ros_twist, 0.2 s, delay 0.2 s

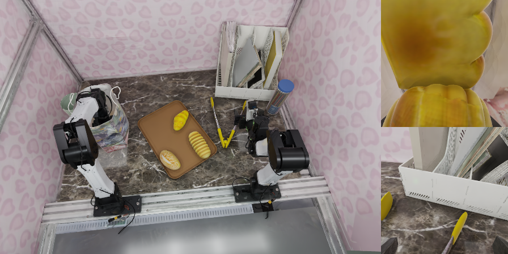R 372 -315 105, 97 4 -24, 5 -100 5, 93. L 332 340 65, -9 -1 -100, 22 -97 -1, 80. Camera -176 -10 979, 48 -3 -88, -9 -100 -2

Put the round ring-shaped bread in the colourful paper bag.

right_twist: {linear: {x: 0.000, y: 0.000, z: 0.000}, angular: {x: 0.00, y: 0.00, z: 0.00}}
right_gripper: {position: 0.093}
left_twist: {linear: {x: 0.001, y: 0.000, z: -0.001}, angular: {x: 0.00, y: -0.02, z: -0.02}}
left_gripper: {position: 0.093}
